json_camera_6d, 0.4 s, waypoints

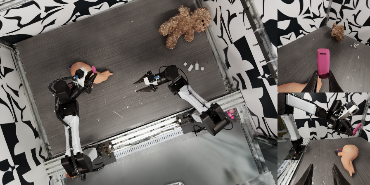R -6 -27 1138, -94 34 1, -34 -93 11, 34. L -225 -93 1152, 62 -69 38, 79 58 -22, 19. Camera 1389, 0 -5 -100
{"right": {"position": [-0.006, -0.027, 1.138], "rotation": [-0.045, -0.100, -0.994, -0.339, -0.935, 0.109], "gripper": 0.034}, "left": {"position": [-0.225, -0.093, 1.152], "rotation": [0.071, -0.429, -0.900, 0.785, 0.580, -0.215], "gripper": 0.019}}

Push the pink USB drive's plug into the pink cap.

{"right": {"position": [-0.001, -0.030, 1.124], "rotation": [-0.007, -0.057, -0.998, -0.334, -0.941, 0.056], "gripper": 0.034}, "left": {"position": [-0.326, -0.054, 1.230], "rotation": [-0.038, -0.824, -0.565, 0.899, 0.219, -0.380], "gripper": 0.013}}
